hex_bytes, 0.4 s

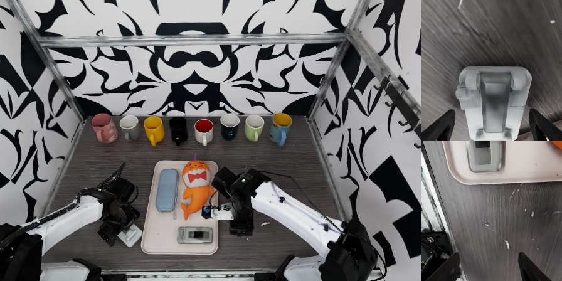R 90 768 275, 1 100 -1, 3 1 100, 68. L -304 877 289, 0 100 0, 61 1 79, 87. Camera 897, 0 78 62, 100 0 0

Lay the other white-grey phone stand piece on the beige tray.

7F97FC7F87F68047FB4397FB808800800800800105
